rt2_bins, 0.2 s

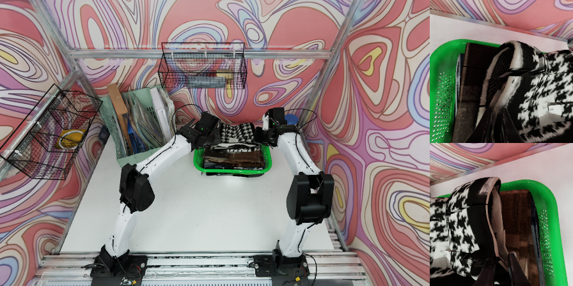R 478 -251 189, 57 24 -78, -7 -94 -34, 12. L 485 -54 183, 61 -28 -74, -5 -95 32, 9. Camera -116 -60 888, 63 0 -78, 0 -100 -1

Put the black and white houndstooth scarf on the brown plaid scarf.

0 128 127 127 128 129 127 178 128 128 130 126 128 129 178
